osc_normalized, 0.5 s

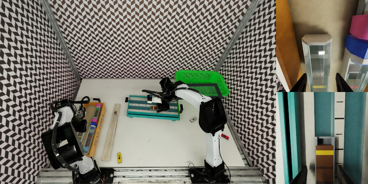R 385 -64 88, 2 36 -93, 100 -9 -1, 45. L 232 420 78, 4 -1 -100, -8 -100 0, 44. Camera -129 80 883, 63 -1 -77, -1 -100 1

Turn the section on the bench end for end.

[-0.006, -0.001, -0.015, -0.001, 0.003, 0.000, 0.05, -0.005, 0.005, -0.075, -0.001, 0.003, 0.000, 0.04]
